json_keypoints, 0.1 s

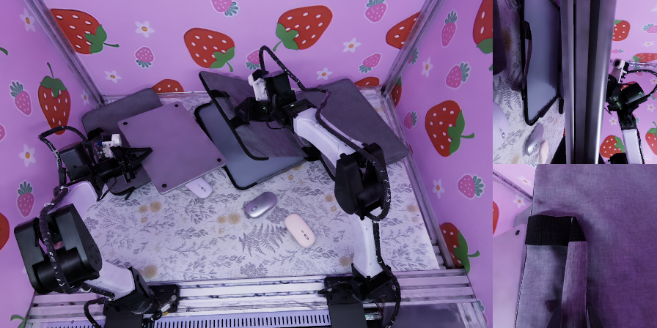R 515 8 185, 48 68 -56, 34 -73 -60, 20. L 374 283 184, 57 -80 -18, 13 -14 98, 14. Camera -89 5 910, 49 -1 -87, -4 -100 -2
{"right": {"points": [457.6, -73.8, 252.2, 508.3, 22.3, 197.3, 521.6, -6.6, 173.5]}, "left": {"points": [305.7, 379.0, 206.6, 376.1, 280.5, 201.0, 371.7, 285.1, 167.9]}}

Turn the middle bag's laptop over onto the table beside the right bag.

{"right": {"points": [439.9, -39.3, 213.5, 500.2, 36.8, 142.2, 507.9, 20.3, 133.9]}, "left": {"points": [304.8, 378.6, 209.6, 375.2, 281.6, 197.9, 372.8, 284.3, 178.2]}}
